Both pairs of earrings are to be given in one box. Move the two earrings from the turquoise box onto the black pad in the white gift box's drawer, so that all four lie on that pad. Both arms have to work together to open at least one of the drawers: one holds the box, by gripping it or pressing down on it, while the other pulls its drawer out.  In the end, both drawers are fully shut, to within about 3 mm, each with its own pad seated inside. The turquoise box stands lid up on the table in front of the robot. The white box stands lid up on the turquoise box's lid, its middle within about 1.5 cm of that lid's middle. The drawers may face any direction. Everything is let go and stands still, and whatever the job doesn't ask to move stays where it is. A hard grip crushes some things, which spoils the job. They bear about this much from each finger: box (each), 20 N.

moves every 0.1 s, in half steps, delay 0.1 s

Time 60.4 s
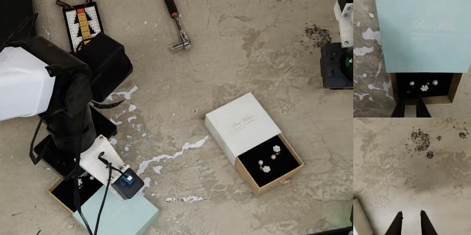C560 R563661365497589545600500506027 L463672327499600498435498424018

L498486502
L499490504
L502494502
L501498504
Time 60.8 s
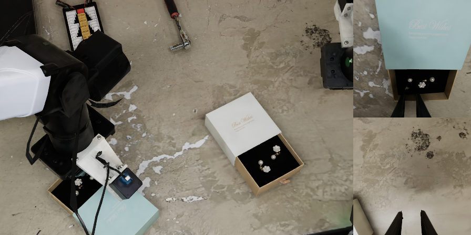C560 R563661365497589545600500506027 L463670326499600498435498424018

L501498504
L501498504
L503498505
L504498503
L502500502
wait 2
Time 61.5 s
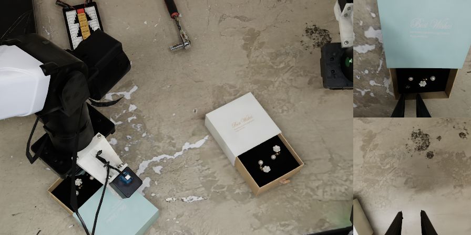C560 R563661365497589545600500506027 L463670327499600499435499424018

L500504500
L498508500
L498512500
L498516500
L498522500
L496526497
L495528497
L496530497
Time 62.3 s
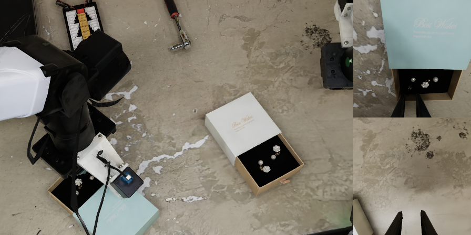C560 R563661365497589545600500506027 L463670327500600500435500424018

L496532497
L496534497
L495538495
L493538495
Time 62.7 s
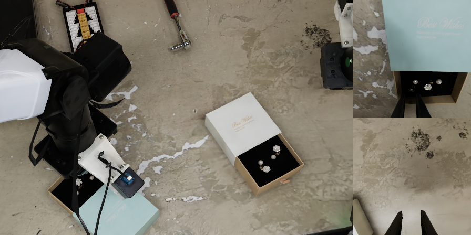C560 R563661365497589545600500506027 L464672328501600501435501424018

L493536495
L493534495
L493532495
L493528493
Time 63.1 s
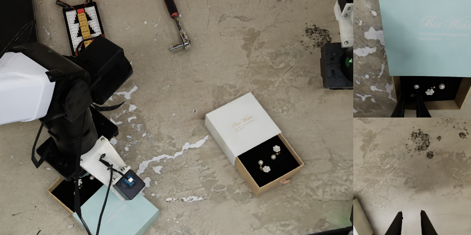C560 R563661365497589545600500506027 L464674328501600501435501424018

L491526492495500503500
L491524492495500503500
L491524492495500505500
L491522492495500505500
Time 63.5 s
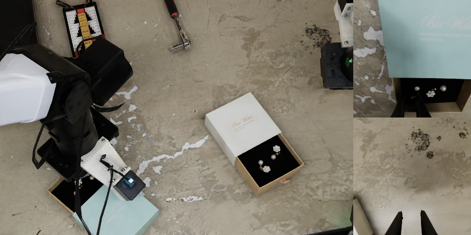C560 R563661365497589545600500506027 L464674328501600501435502424018

L493520493
L495512495
L498504500
hold
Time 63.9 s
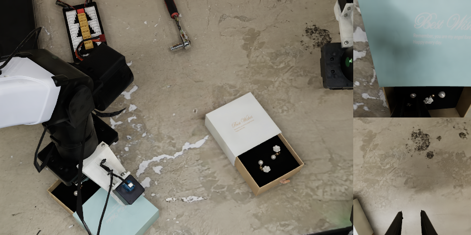C560 R563661365497589545600500506027 L463677327499600499435499424018

hold
L498500500500500500495
L500500500500500500495
L500500500500500500495
L500500500500498500495
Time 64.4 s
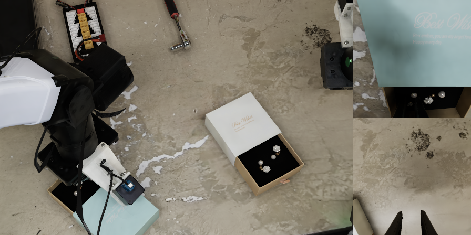C560 R563661365497589545600500506027 L463677327499600499435499424013

L500500500500498500495
L500500500500498500495
L500500500500498500495
L500500500500500500495
